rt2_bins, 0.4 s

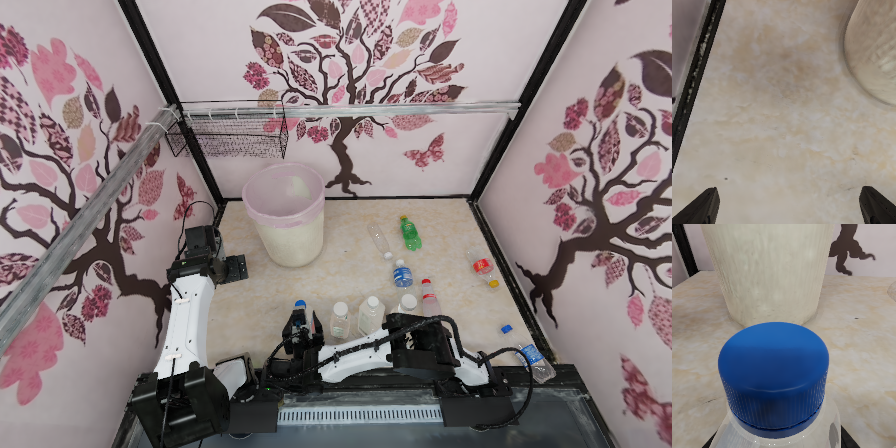R 157 152 106, 96 12 -26, 12 -99 1, 56. L 262 371 189, 50 13 -86, 25 -97 0, 83. Camera -153 53 868, 66 0 -75, -2 -100 -1

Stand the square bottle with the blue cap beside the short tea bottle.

0 128 128 116 128 128 128 108 128 128 128 128 128 128 15
